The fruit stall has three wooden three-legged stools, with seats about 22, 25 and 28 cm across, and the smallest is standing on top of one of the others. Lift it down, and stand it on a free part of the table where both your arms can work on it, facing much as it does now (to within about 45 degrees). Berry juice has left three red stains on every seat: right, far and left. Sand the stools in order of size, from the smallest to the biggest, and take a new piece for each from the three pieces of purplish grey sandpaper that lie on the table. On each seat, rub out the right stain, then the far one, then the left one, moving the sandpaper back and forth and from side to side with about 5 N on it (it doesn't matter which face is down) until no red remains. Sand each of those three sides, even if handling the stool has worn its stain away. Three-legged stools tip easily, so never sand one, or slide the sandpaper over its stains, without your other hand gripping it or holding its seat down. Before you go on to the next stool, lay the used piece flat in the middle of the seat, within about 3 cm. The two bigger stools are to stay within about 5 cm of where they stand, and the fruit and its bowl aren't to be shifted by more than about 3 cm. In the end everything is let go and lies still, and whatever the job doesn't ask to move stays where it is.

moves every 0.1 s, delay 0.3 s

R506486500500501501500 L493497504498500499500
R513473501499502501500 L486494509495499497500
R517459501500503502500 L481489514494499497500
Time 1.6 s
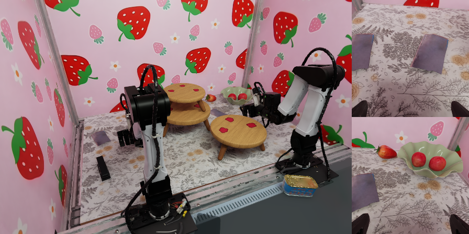C530 R601629501479526594596489525096 L447637447461550577589500546096

R513465503 L483489513496500497500
R512472502497501501500 L485495510493501496500
R513478501494501501500 L486501508491501495500
R517468501495502501500 L482497512490501495500
R511469501497501502500 L486496510493501497500
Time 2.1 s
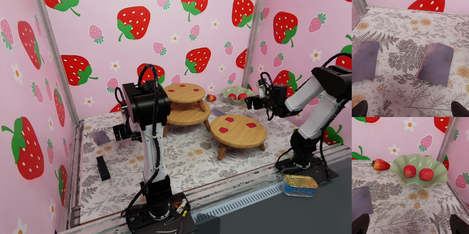C530 R606616501482523596597490521096 L442634451460554574588499548096

R511470500496501502500 L486496509492501496500
R513473500495501502500 L486498509491501496500
R517465500496502502500 L481495512491501495500
R512467500498501503500 L485495509493501496500
R509465495497501505500 L486496507492501496500
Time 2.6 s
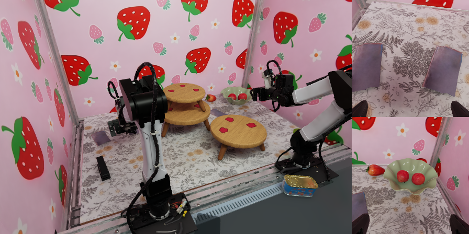C530 R613605502486526595598491517096 L435632455462563568587499549096

R508466490494501508500 L485498507490501495500
R510458487494502510500 L481496511490501494500
R507466490496501508500 L485496507492501496500
R497478480493501513500 L484498504490501494500
R489490471488500518500 L482500504487501493500
